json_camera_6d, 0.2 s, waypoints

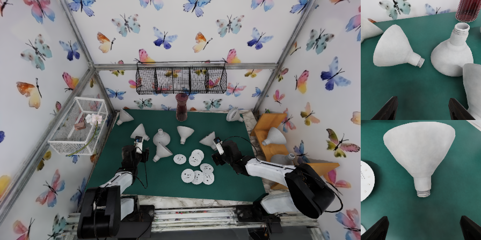R 239 192 913, -14 -6 99, 86 -51 9, 92. L -226 166 897, 9 -34 94, 98 18 -3, 66. Camera 885, 1 -66 -75
{"right": {"position": [0.239, 0.192, 0.913], "rotation": [-0.495, -0.860, -0.123, 0.858, -0.506, 0.085], "gripper": 0.092}, "left": {"position": [-0.226, 0.166, 0.897], "rotation": [0.157, -0.924, -0.349, 0.983, 0.180, -0.034], "gripper": 0.066}}

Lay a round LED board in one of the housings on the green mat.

{"right": {"position": [0.194, 0.207, 0.885], "rotation": [-0.665, -0.747, 0.020, 0.739, -0.653, 0.167], "gripper": 0.092}, "left": {"position": [-0.213, 0.172, 0.890], "rotation": [0.253, -0.922, -0.295, 0.945, 0.301, -0.132], "gripper": 0.056}}
